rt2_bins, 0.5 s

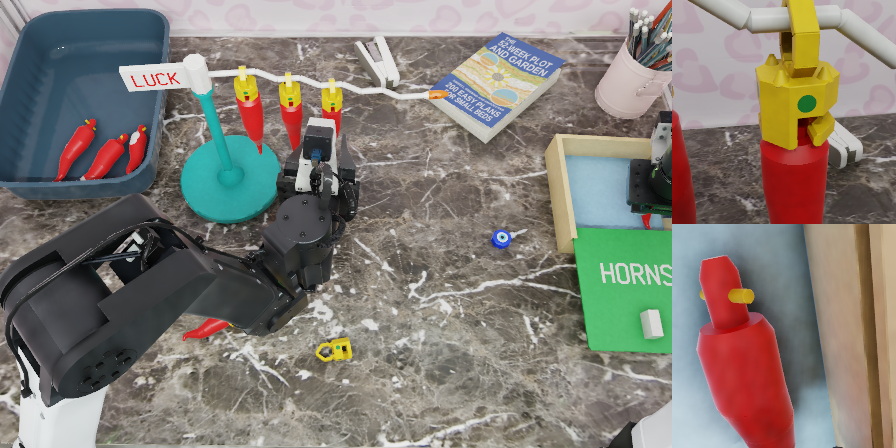R 379 -456 34, 9 -23 -97, -23 -95 21, 31. L 420 21 133, 99 -10 -1, -10 -99 -1, 41. Camera -2 3 716, 46 1 -89, 1 -100 0

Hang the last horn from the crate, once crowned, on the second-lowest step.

0 128 128 128 128 129 128 167 119 127 126 129 130 126 135
